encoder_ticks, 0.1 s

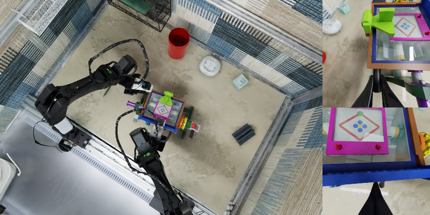R joints 60 83 53 -38 31 44, 228 -79 107, 59 2 -81, 16 -98 9, 0. L joints -17 102 70 -31 38 52, 361 86 115, 15 -69 -71, -98 -21 -1, 16. Camera 163 -126 1189, 16 9 -98, 53 -85 0
2735,2996,2647,1612,2395,2545,0,1851,3208,2843,1698,2477,2635,16

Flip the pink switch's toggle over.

2711,2966,2621,1637,2384,2513,0,1851,3208,2843,1697,2477,2635,0
